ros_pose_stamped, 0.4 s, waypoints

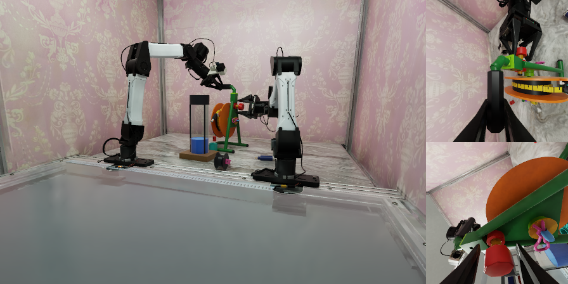R 388 -51 217, 12 99 1, -36 5 -93, 56. L 407 53 314, 50 -62 -60, -71 11 -70, 24. Camera -796 -343 273, 92 33 -19, 34 -94 0
right_pose: {position: {x: 0.3876, y: -0.0509, z: 0.2168}, orientation: {x: -0.683, y: 0.173, z: 0.087, w: 0.705}}
right_gripper: {position: 0.0560}
left_pose: {position: {x: 0.4070, y: 0.0530, z: 0.3136}, orientation: {x: -0.497, y: 0.745, z: -0.443, w: 0.039}}
left_gripper: {position: 0.0236}

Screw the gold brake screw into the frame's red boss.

right_pose: {position: {x: 0.3878, y: -0.0559, z: 0.2172}, orientation: {x: -0.710, y: 0.023, z: -0.085, w: 0.699}}
right_gripper: {position: 0.0564}
left_pose: {position: {x: 0.4070, y: 0.0530, z: 0.3135}, orientation: {x: -0.497, y: 0.745, z: -0.443, w: 0.038}}
left_gripper: {position: 0.0000}
